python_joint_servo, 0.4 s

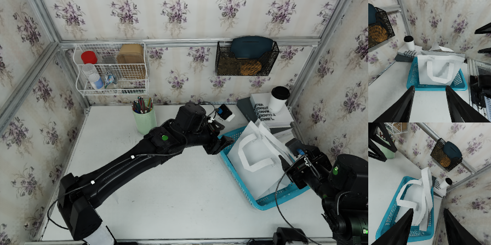R joints -6 33 64 -54 -13 -39, 193 -282 349, 92 15 -36, 34 -79 52, 55. L joints -50 94 90 -23 17 7, 284 -106 325, 35 -83 -42, -92 -39 0, 55. Camera -145 35 886, 65 -1 -76, -1 -100 0
right.servo_j([-0.098, 0.585, 1.121, -0.943, -0.219, -0.683])
right.gripper.move(0.055)
left.servo_j([-0.877, 1.637, 1.579, -0.395, 0.294, 0.118])
left.gripper.move(0.055)

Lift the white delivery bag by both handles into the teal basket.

finish()
